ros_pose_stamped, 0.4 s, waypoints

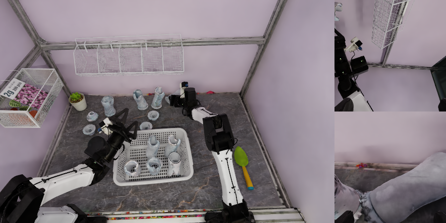R 659 -123 75, 81 40 -43, 27 -90 -33, 82. L 349 94 284, 87 -47 17, -6 24 97, 89. Camera -116 -50 876, 64 -1 -77, -3 -100 -1
right_pose: {position: {x: 0.6594, y: -0.1232, z: 0.0746}, orientation: {x: -0.845, y: -0.033, z: -0.489, w: 0.216}}
right_gripper: {position: 0.0823}
left_pose: {position: {x: 0.3487, y: 0.0936, z: 0.2840}, orientation: {x: 0.521, y: 0.382, z: 0.329, w: 0.689}}
left_gripper: {position: 0.0885}

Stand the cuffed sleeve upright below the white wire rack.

right_pose: {position: {x: 0.6566, y: -0.1254, z: 0.0770}, orientation: {x: -0.848, y: 0.147, z: -0.439, w: 0.257}}
right_gripper: {position: 0.0724}
left_pose: {position: {x: 0.3494, y: 0.0936, z: 0.2839}, orientation: {x: 0.520, y: 0.382, z: 0.331, w: 0.688}}
left_gripper: {position: 0.0888}
